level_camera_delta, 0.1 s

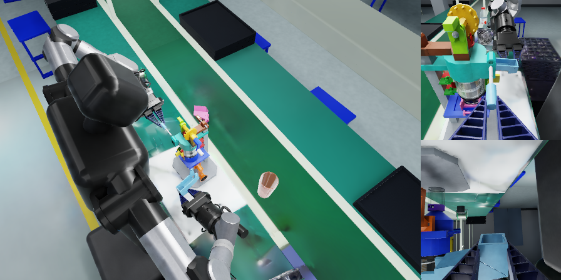R -109 1077 423, -56 50 66, -77 -1 -64, 32. L -201 935 668, 59 25 -76, -79 0 -61, 13. Camera 1228, 0 84 53, 100 0 0

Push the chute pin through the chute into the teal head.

R472483516506502504486 L500500500500500500487
